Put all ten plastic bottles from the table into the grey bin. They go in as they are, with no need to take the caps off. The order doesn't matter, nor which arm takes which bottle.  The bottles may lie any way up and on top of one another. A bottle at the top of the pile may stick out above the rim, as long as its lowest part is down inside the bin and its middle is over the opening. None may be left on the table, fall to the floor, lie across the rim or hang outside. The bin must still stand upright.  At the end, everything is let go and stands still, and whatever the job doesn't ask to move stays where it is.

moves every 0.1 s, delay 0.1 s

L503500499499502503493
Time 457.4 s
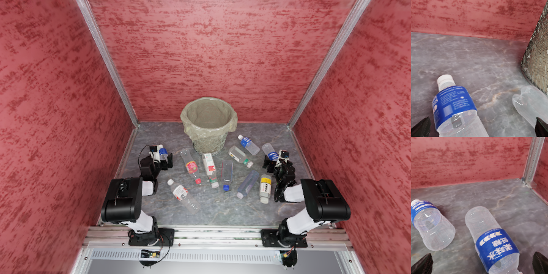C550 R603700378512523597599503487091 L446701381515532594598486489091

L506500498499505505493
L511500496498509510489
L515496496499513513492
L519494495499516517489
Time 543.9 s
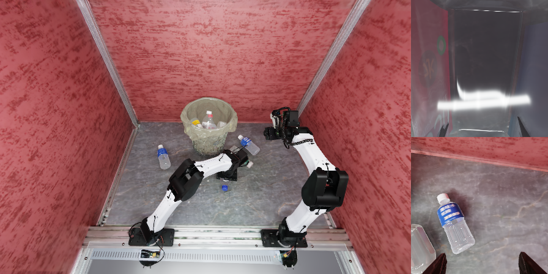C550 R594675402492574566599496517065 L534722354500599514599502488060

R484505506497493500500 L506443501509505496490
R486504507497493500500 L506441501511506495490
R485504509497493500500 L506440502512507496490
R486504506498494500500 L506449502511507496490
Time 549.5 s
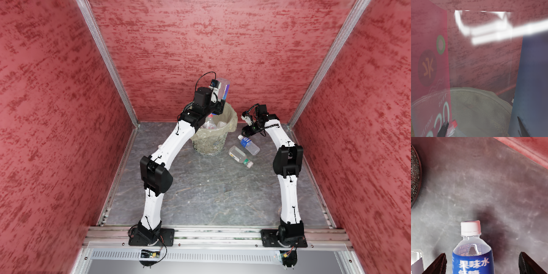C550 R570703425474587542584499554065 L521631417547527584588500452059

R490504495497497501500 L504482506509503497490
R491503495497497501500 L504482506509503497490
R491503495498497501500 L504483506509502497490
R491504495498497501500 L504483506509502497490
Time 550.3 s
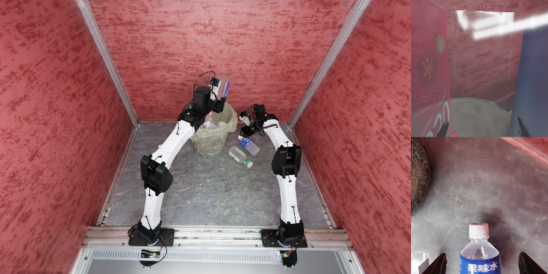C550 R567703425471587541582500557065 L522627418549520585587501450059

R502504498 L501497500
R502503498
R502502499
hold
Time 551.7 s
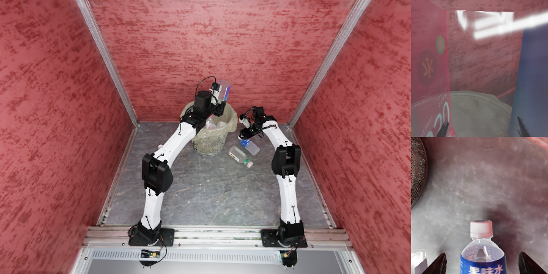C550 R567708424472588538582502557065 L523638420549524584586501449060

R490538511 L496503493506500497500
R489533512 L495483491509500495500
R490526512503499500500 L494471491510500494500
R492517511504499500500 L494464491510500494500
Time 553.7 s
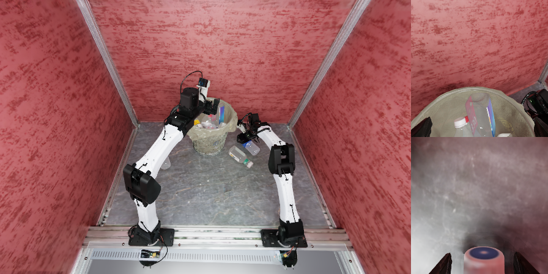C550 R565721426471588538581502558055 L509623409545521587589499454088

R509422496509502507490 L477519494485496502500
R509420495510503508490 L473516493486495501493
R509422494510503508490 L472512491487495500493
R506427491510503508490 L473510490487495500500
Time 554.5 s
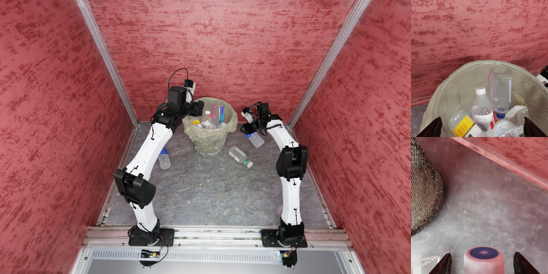C550 R565692425463578550583503556055 L492629407536539585593491464071

R499423492515502508490 L475518492487495500493
R497423493516502508490 L476517491487495500500
R495423492516502508490 L475517491487495500500
R494423492517502508490 L475518491487495500500
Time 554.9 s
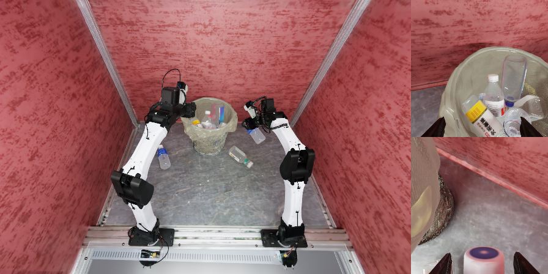C550 R565678424460571558584503554055 L483634406531548582595488471065

R494424491517502508490 L476518491487496500500
R490423490517501508490 L476520491487495500500
R486422489518500508490 L477520491487495499500
R484422489518500508490 L478521492486495499500
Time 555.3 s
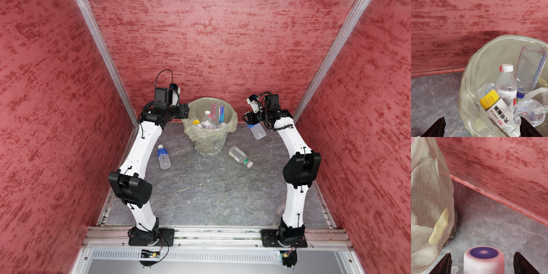C550 R563664423458563566585502552055 L475638405526555579596486478065

R483420489519500508490 L478523492486495500500
R483417489520501508490 L478524493486495500500
R489427491517501506490 L486523495488497500500
R490424491518501506490 L487526495487497500500
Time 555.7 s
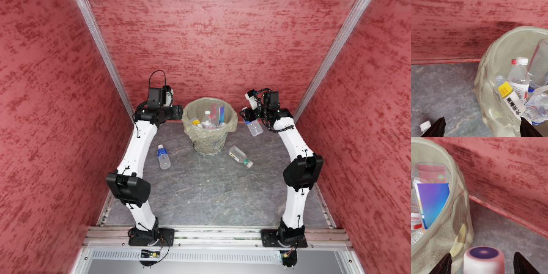C550 R556654422454555570584503553055 L467640403522561576597484485065

R490420490520502507490 L486529496486496500500
R487416489521502508490 L483533497484495500500
R490425488519502507490 L487531499486496500500
R490421488520502507490 L488535500485496500500
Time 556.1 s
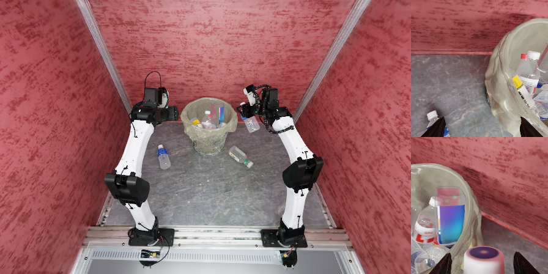C550 R551645421451547574584503554055 L462643402519565573598483490065

R490418487521503507490 L488541501483496500500
R494425488519503506490 L490538501485496500500
R491422487520503508490 L488540502484496500500
R490421486520503508490 L488541500484495500500
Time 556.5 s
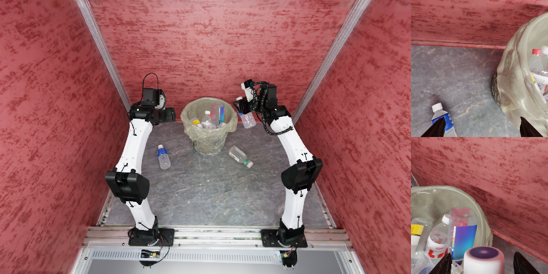C550 R545636421449539577584501555055 L458647402516570570598483494065

R495428487518503507490 L491538500485496501500
R491423486520502508490 L489542501484495501500
R488426487520503509490 L488545501483495501500
R486427488520503510490 L485547501482494501500
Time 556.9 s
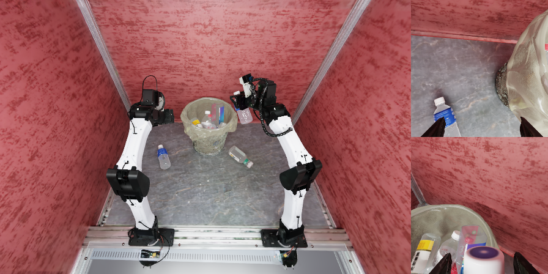C550 R540625420447529580583500555055 L455652402515574565598482498065

R481426488521502511490 L482552501480493502500
R480429491522502512490 L482555500479492502500
R488444495518503510490 L486547498481493502500
R486452497517504510490 L485550497481492502500
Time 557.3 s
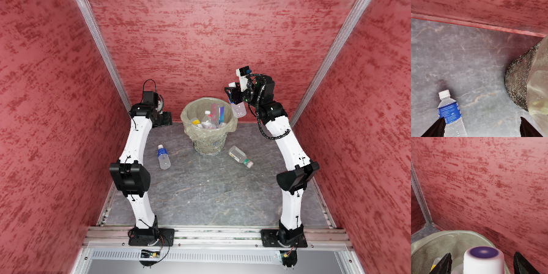C550 R531611417444513582582498557055 L451661404511581558598483505065

R484452497517504511490 L483552497480492502500
R478450497519503513490 L481558498479491503500
R474449495521502514490 L479564497477490503500
R477454495520503514490 L481565495476490503500
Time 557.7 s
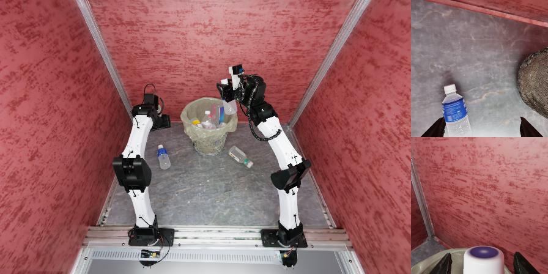C550 R521607418443502582582498557055 L446671405507587549598485514065

R481458496519503514490 L482561494477490503500
R487461496517504513490 L484554492479491503500
R491463495516504513490 L485550490480492503500
R496464494515504512490 L487546489482493503500
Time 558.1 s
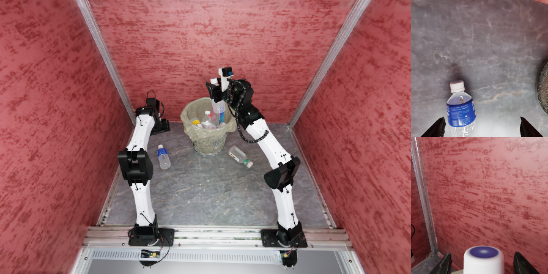C550 R511607419442491581581498558055 L442683407503592539597488522065

R497466493514503512490 L488543489483493503500
R499471495513503510490 L489541488483494502500
R499478497510503509490 L490539487483495502500
R499484498508503508490 L491537487484495502500
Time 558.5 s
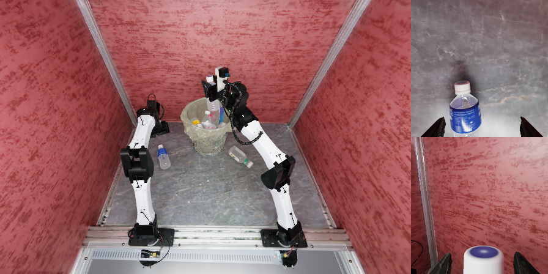C550 R505604419443479579581499558055 L439690408500595532596491528065

R500485497508503507490 L492536486484495502500
R500483496508503507490 L493535485485496502500
R502482496508503507490 L493534486485496502500
R504481496507503506490 L493532485485497502500
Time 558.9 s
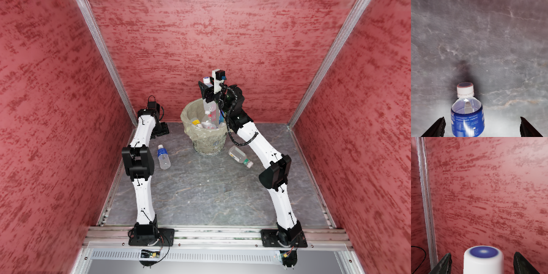C550 R502606419443476579581499558055 L438694408498596529595492531065

R505481495507503506490 L493533485485497502500
R504482495507503506490 L494533484485496502500
R505482495506503506490 L495530484486497502500
R504483496506502506490 L495530484486497502500
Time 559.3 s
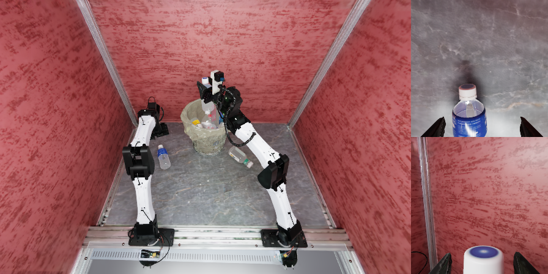C550 R500606419444473578581499558055 L437696408497596527594494532065

R504485497505502506490 L494531484485497502500
R506484497505503505490 L495531484486497502500
R507483496505503505490 L495529484486497501500
R508480494505503505490 L496527483486498501500
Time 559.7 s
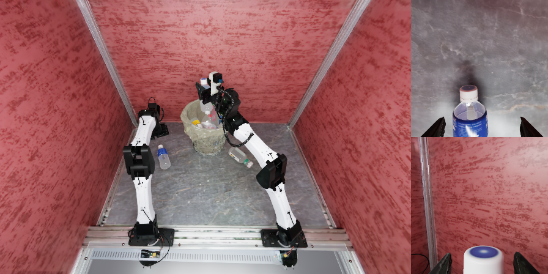C550 R499607420444472578581499559055 L436698408497597526594494533065

R509479494505503505490 L496526483487498501500
R509480495504503504490 L497526484487498501500
R509480495504503504490 L497526484487498501500
R509482495504502504490 L498523485488498501500
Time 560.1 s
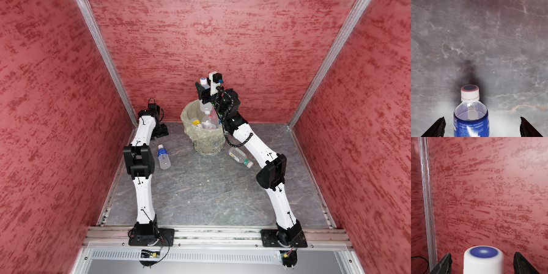C550 R499607420445470578581500558055 L436699408497597524594495534065

R507483495504501503490 L498515487491499501500
R506485495503501502490 L499505490495499501500
R505488495 L500497495
R504490496 L500496498
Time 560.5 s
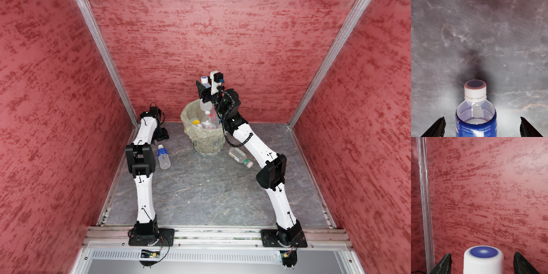C550 R500605420446467578582500557055 L435705404495599514594499535065

R504490495 L501496499
R503490495 L501496501
R503490495 L501497501
R503492496 L501497501
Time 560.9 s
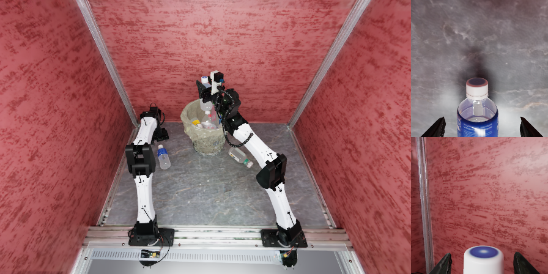C550 R500604420447467578583500556055 L435705404495599513593500536065

R502495497 L501497501
R501498499 L501497501
R500502501 L501497501
R499505502 L501497501
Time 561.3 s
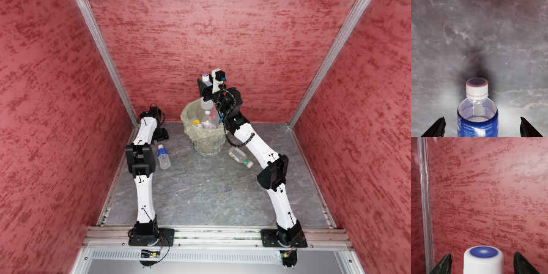C550 R501601418447465577583500556055 L435705404495599513593500536065

R498505502 L501497501
R499505502 L501497501
R498505502 L500497501
R498505502 L500497501
R499504502 L500497501
R499504502 L500498500
R497512504498500499490 L499504501
R496520506497500498490 L499511501
R494531508495500497509 L496522499
R494535507495500497500 L494531499499499500500
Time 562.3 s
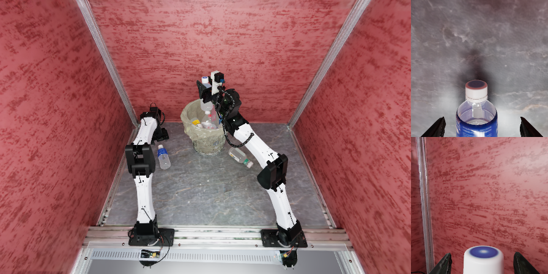C550 R500607420446469579583500556055 L435706404495599515593499536065

R496533505496500498500 L493536501
R497528503498500499500 L493536504
R499518500500499500500 L494533505
R500510498501499501500 L495532505
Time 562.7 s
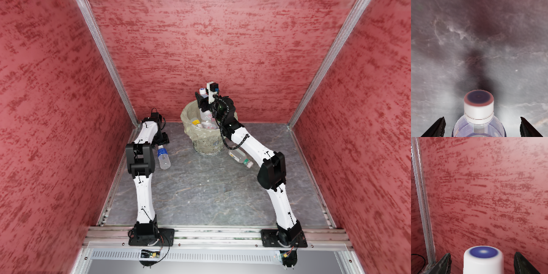C550 R498625424445480581583500556056 L434715403495599514593500536065

R501502496 L496527504
R501498496502499502500 L496526502
R501490495503499503500 L496523499
R502485494504499503500 L496522497497500500500
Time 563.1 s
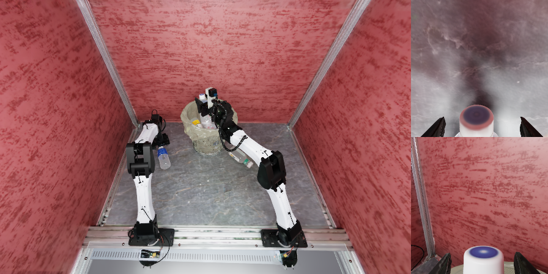C550 R497632425445484582583500556056 L434718405495598517593499536065

R502483494504499503514 L496522495496500500473
R502484494503499503505 L496522495495500499473
R502484495503499502500 L496520495495500499464
R501485495503499502495 L497520495495500499477
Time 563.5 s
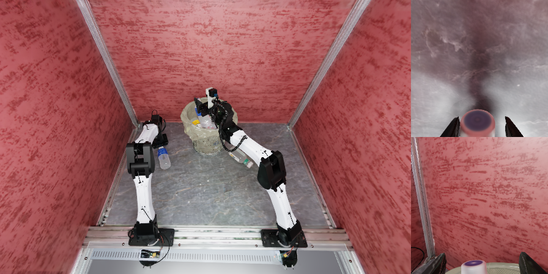C550 R497631424445482581583500556063 L434719406495598518593498536034

R504484491502499502500 L497520495495500499471
R506485488 L498519495495500499471
R511484482 L498507494495500499471
R514482478 L499496493495500500490
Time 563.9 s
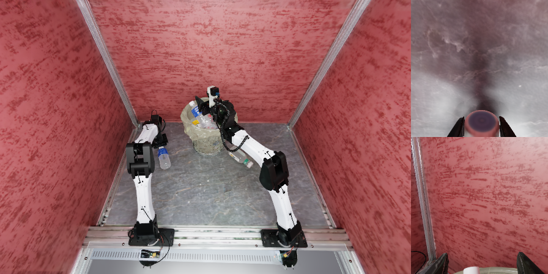C550 R499627421445480581582500557061 L434719406495598518593498537029

R516481475 L502481493497501500490
R517479474 L506467493500502500490
R511487481 L506467496
R511496486496500498500 L511457497505503500490
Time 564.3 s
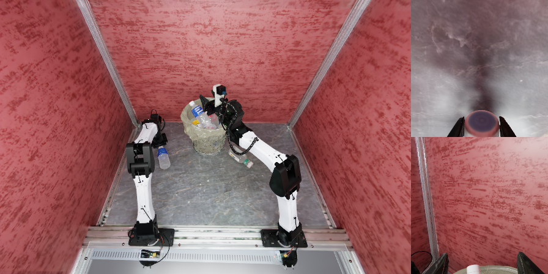C550 R505618413445478580583500557061 L433718405495599515593499537029

R513506490491500495500 L514445499508504499490
R515514490487500492500 L517434501511505499490
R512517495488500493500 L517440503511505499490
R513522496486500492506 L520441502512505499490
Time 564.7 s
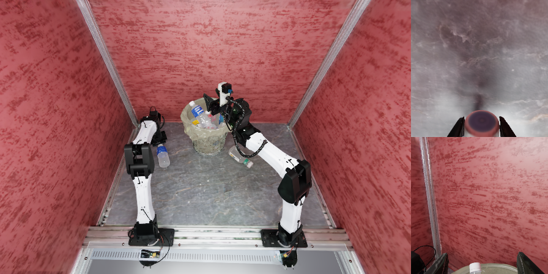C550 R509612406444480580582500557061 L435709404495598518593498536029

R516530500482500490506 L522443500512506499490
R520538501478500487500 L524440499512506498490
R515534503481500489500 L519448500511505498490
R515534500481500489508 L520445500513506498490
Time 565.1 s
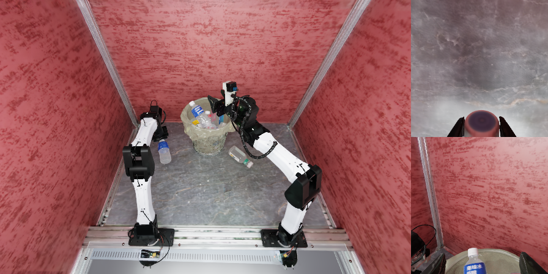C550 R515613403443492582582500557066 L439698405497597526595495532029

R516533499481500489508 L521443500514506498490
R521531497480500489505 L524438499515507498490
R517521498485500492500 L521446500513506499490
R518519496485500492508 L522443500514506498490
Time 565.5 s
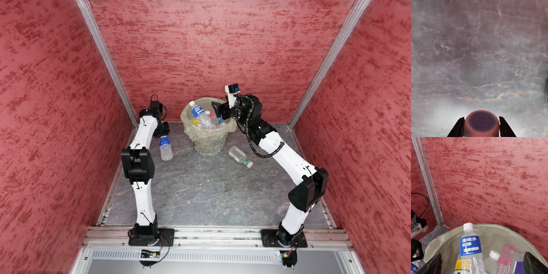C550 R520621403444510582583501556074 L443688406499594534596491528029

R518522494484499491508 L522442499515506498490
R522527493482499490500 L525438498517507498490
R518523495485499492500 L521444498515506498490
R518525494485499492508 L522440499517507498490
